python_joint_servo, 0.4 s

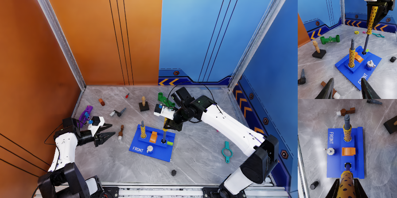R joints 38 93 89 -60 -19 -32, 269 -30 213, 14 49 -86, 96 -28 0, 21. L joints 26 71 46 -56 75 80, 247 243 204, 46 -85 -25, -88 -47 -1, 46. Camera -135 49 872, 66 1 -75, 1 -100 -1
right.servo_j([0.659, 1.631, 1.550, -1.049, -0.327, -0.562])
right.gripper.move(0.021)
left.servo_j([0.455, 1.236, 0.800, -0.971, 1.312, 1.398])
left.gripper.move(0.046)

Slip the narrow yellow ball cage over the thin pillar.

right.servo_j([0.658, 1.623, 1.526, -1.026, -0.324, -0.555])
right.gripper.move(0.000)
left.gripper.move(0.047)
